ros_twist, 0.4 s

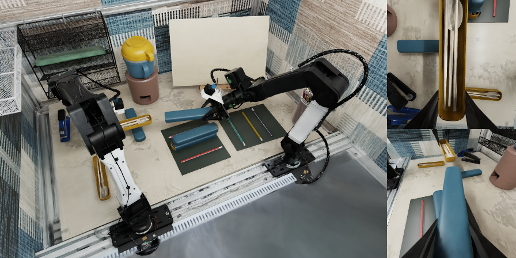R 275 -56 123, 24 84 -48, 96 -27 1, 47. L 331 315 146, 1 -36 -93, -100 2 -2, 41. Camera -382 294 851, 61 -28 -74, -42 -91 0

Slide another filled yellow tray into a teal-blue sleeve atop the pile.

right_twist: {linear: {x: -0.002, y: 0.000, z: 0.000}, angular: {x: 0.01, y: 0.00, z: 0.01}}
right_gripper: {position: 0.001}
left_twist: {linear: {x: 0.010, y: -0.036, z: -0.016}, angular: {x: 0.00, y: 0.00, z: -0.06}}
left_gripper: {position: 0.000}
